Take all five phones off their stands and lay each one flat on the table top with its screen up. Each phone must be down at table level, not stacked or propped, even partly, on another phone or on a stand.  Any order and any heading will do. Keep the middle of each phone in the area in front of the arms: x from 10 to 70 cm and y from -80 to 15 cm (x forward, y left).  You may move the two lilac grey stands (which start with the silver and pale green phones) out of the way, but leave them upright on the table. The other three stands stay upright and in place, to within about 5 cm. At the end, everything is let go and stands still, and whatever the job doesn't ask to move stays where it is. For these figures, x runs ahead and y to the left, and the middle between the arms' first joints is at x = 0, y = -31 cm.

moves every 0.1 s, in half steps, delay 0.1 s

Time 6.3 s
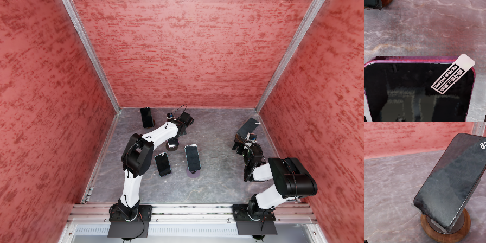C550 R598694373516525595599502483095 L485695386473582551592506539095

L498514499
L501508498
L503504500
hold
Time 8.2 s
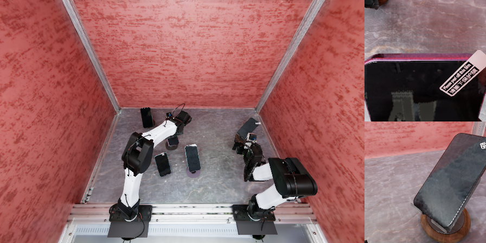C550 R598694373516525595599502483095 L484697388475584548592506538071

L442434497494502495490
L436424483490502490490
L432422470483500485490
L436430463483502483490
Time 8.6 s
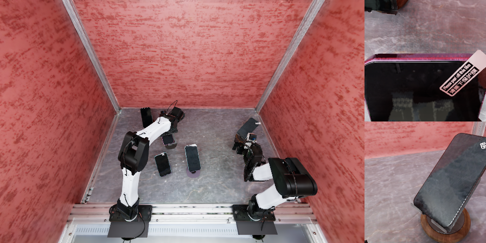C550 R598694373516525595599502483095 L474694388475588541592508538071

L439450458479504482490
L443466456477504481490
L444484454475504479490
L447496451473504480490
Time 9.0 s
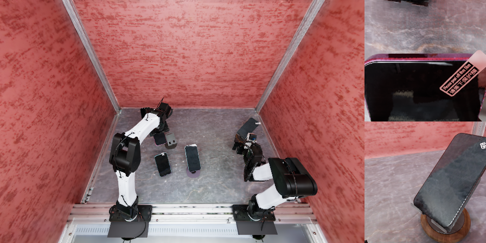C550 R598694373516525595599502483095 L462691384481594529592506540071

L453506456473506480490
L458512459475506479490
L467524464475506479490
L473536465473506480490
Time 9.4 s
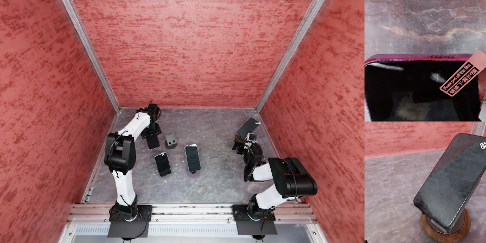C550 R598694373516525595599502483095 L453695379488598516592504540071

L480548473474504481490
L488562476473504483490
L495566479479504487490
L501556488490504490490
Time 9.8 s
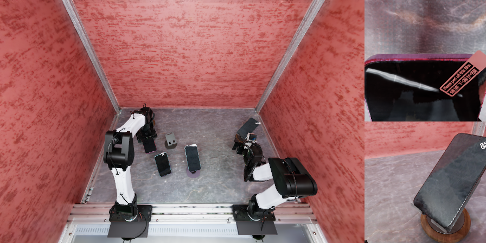C550 R598694373516525595599502483095 L447705375497600502592502539071

L504540495498504493490
L503528502502502494490
L502522507
L504520505
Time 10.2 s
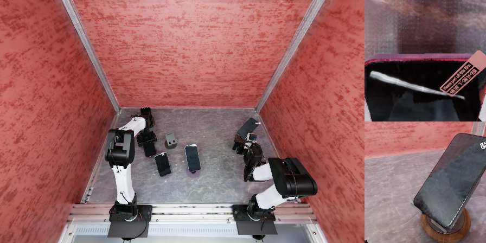C550 R598694373516525595599502483095 L447713373499600498593501538071

L503516502
L503510502
L503508502
L502508501
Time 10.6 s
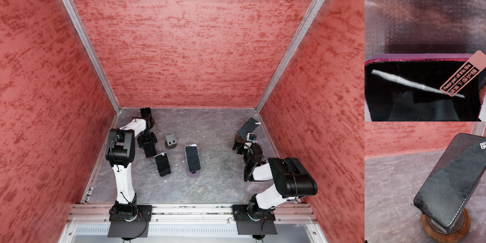C550 R598694373516525595599502483095 L447717374500600500593501538071

L502512497
L502512497
L502506497
hold
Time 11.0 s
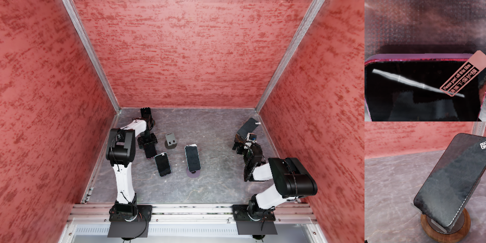C550 R598694373516525595599502483095 L447719374500600500593501538071

L503496500
L503496500
L503496500498500499524
L501496498498500499524
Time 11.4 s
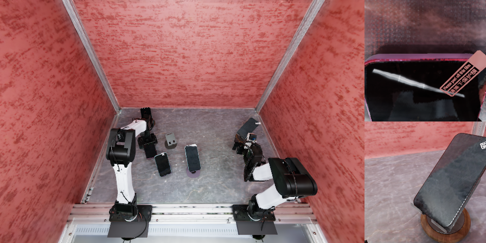C550 R598694373516525595599502483095 L447720374500600500593500538074

L501496498498500499518
L501496498
L501496498
L500496500
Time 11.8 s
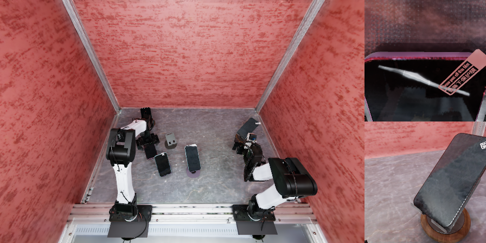C550 R598694373516525595599502483095 L448720374501600499593500538094

L499496502
L499496502
hold
hold
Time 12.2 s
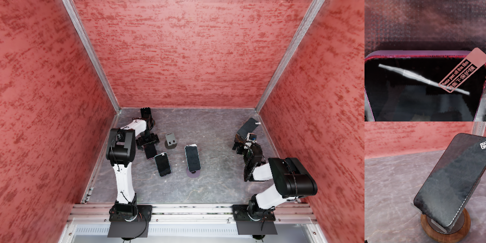C550 R598694373516525595599502483095 L448719374501600499593500538094

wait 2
L500474507
L499448514
L495426534512502504500
L492422544521504508500
L489432542531506512500
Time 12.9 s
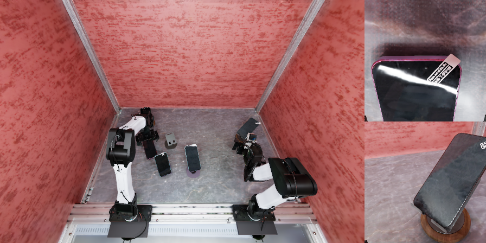C550 R598694373516525595599502483095 L448713378501600502593499537094

L490432545541506518500
L491432556552508521500
L491436560556508521500
L493444567558510523500
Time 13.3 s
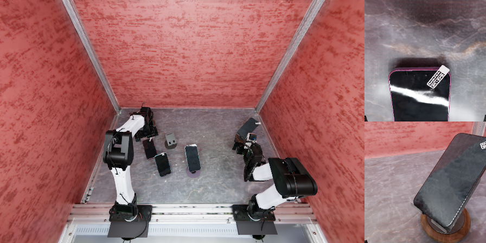C550 R598694373516525595599502483095 L446705382495598517594499535094

L492446571561510522500
L492440578563510522500
L493434584566508521500
L493426587569508521500
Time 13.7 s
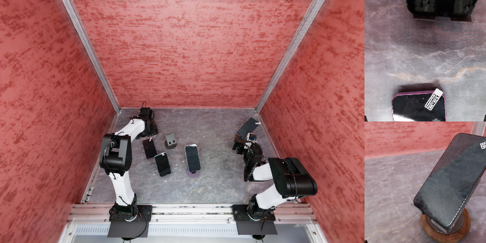C550 R598694373516525595599502483095 L444702389488592537595501530094

L495422588571508522500
L495418588571508522500
L496410594572508520500
L497412585561506515500
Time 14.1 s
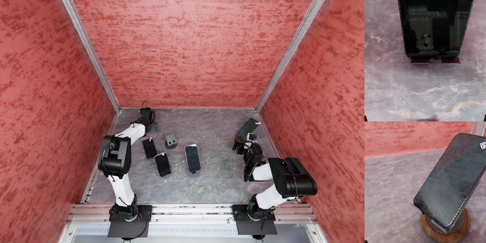C550 R598694373516525595599502483095 L443700396483581556597503526094

L500416572549504511500
L500426557537502507500
L500438547529500504500
L501442546525500503500
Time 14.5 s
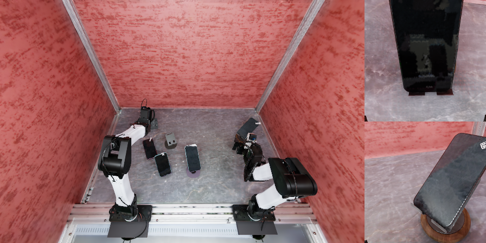C550 R598694373516525595599502483095 L443694405481569569597504523094

L501446546525500503500
L502454544522498504500
L500460540520498503500
L500462534519498501500
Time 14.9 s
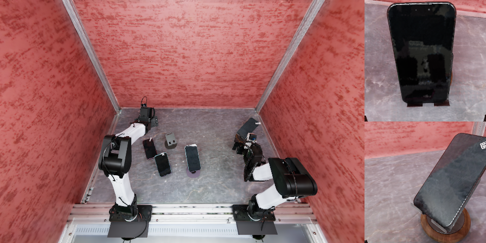C550 R598694373516525595599502483095 L443691408481567572598504522094

L500462527519498501500
L499464524519498501500
L499464524519498501500
L499464524519498501500
L499464524519498501500
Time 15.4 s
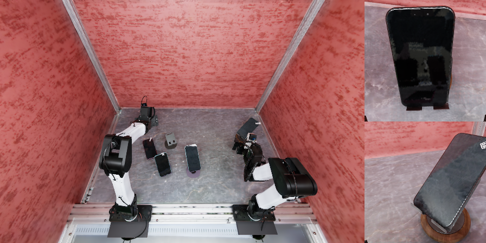C550 R598694373516525595599502483095 L443691409481566572598504522094

L501466523517498500500
L501472518513498499500
L502478514510500500500
L501486508506500499500
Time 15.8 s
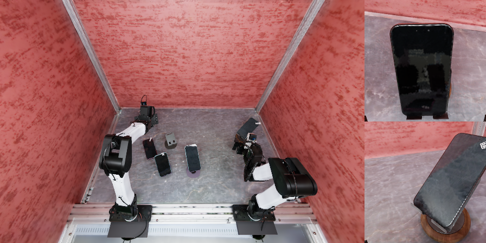C550 R598694373516525595599502483095 L443688411480562576597503523094

L503494502
hold
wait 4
L494516515
L489530532500498500500
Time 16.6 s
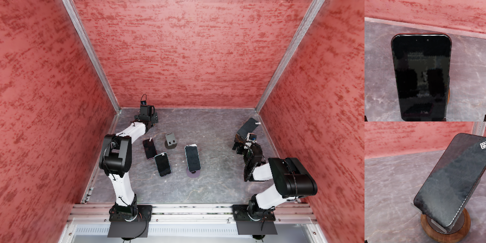C550 R598694373516525595599502483095 L443687412480560577597503523094

L486546547502498501500
L480556547
L481544536
L485526534
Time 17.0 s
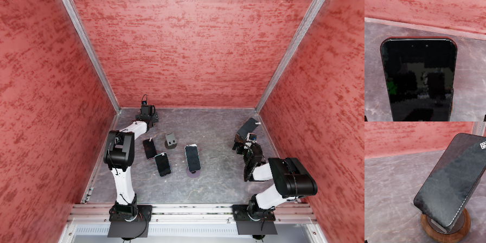C550 R598694373516525595599502483095 L441693418479561577597503524094

L491514533
L494514532
L494522525
L495526516
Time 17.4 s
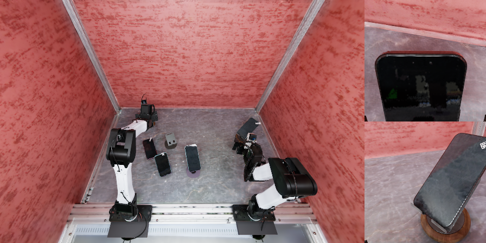C550 R598694373516525595599502483095 L440694423478559578597503525094

L495524514
L494522515
L494520518
L494520518
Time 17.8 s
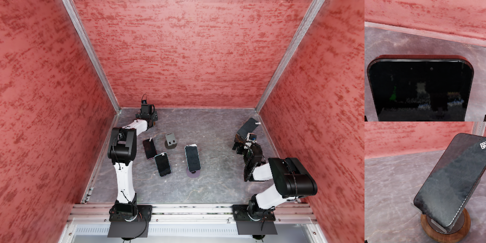C550 R598694373516525595599502483095 L439697425478559578597503525094

L496520512
L498516506
L499514502
L499514502
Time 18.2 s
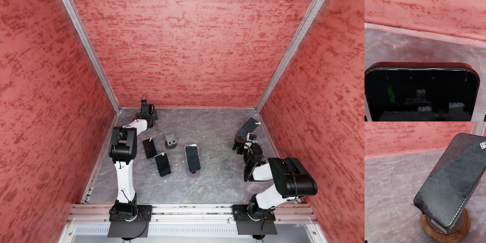C550 R598694373516525595599502483095 L439698427478559578597503525094

L499514502
L499514502
L499514502
L500512500
L500508500
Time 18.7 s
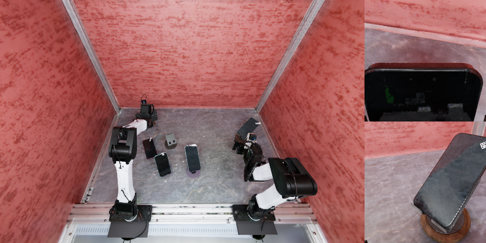C550 R598694373516525595599502483095 L438699427479559578597503524094

hold
hold
hold
L500502497500500500463
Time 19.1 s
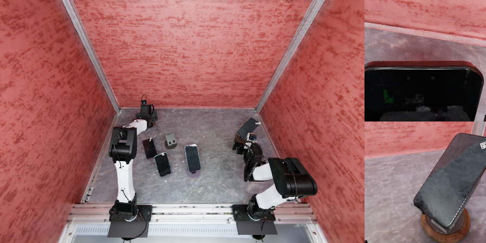C550 R598694373516525595599502483095 L439699427479559578597503524094

L500502497500500500463
L500502497500500500481
L498502496500498500486
L498502496500498500486
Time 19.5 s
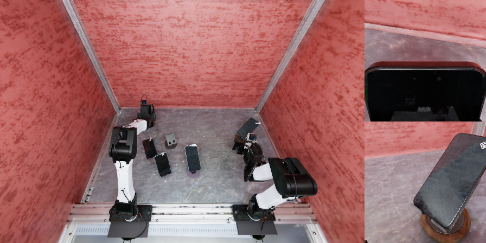C550 R598694373516525595599502483095 L439699427480559578597503523071

L498502496500498500486
L498492503
L496480509
L494460518
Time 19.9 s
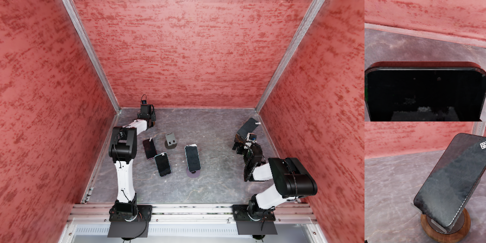C550 R598694373516525595599502483095 L439699427480559578597502523071

L493442530
L489426522500498500490
L488422506498500499490
L479444472485500497490
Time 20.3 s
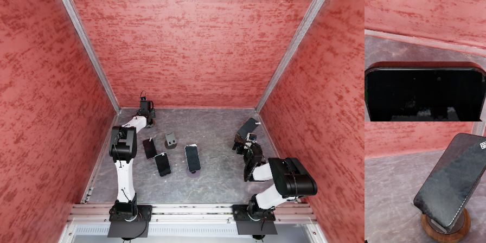C550 R598694373516525595599502483095 L438695430479560577597503524071

L470456446476500492490
L464456434467500488490
L460454429463500486490
L462460430460502483490
